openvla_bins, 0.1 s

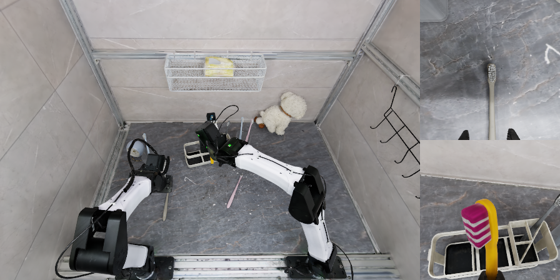R 1 -10 862, -13 -28 95, 99 -10 11, 8. L -198 196 890, 3 30 95, 100 -1 -3, 26. Camera 885, 1 -64 -77

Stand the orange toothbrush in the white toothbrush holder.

131 119 132 139 126 126 0 129 128 128 119 129 129 71
